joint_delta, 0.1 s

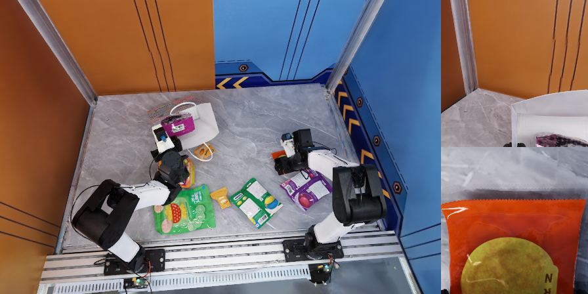R joints 3 93 45 -23 -4 -10, 324 -279 17, 33 9 -94, 22 -97 -1, 87. L joints -36 94 35 64 -61 4, 385 207 216, 90 43 5, 43 -90 0, 3. Camera -125 19 954, 51 -3 -86, -7 -100 -1

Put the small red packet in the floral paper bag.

R501504502503503505495 L500500500500500500497
